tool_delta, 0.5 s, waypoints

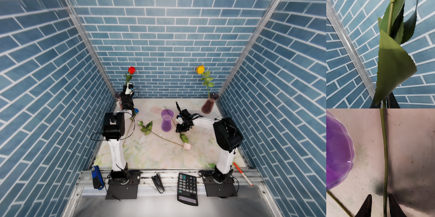R 139 784 392, -38 93 4, 90 36 26, 25. L -319 510 666, -34 -34 87, 76 44 47, 8. Camera 803, 1 77 64, 100 -1 0

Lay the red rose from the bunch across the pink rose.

R499504500496501500501 L483509499498497501493
